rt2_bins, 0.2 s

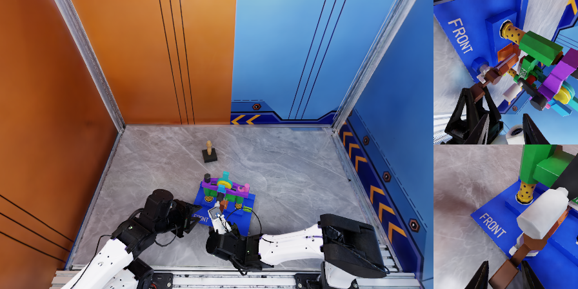R 172 61 66, 70 39 -60, 49 -87 1, 33. L 187 123 149, 46 -66 -60, 68 -18 71, 40. Camera -135 49 872, 66 1 -75, 1 -100 -1

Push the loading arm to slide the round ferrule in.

0 128 127 127 128 128 128 162 128 128 128 128 128 128 143
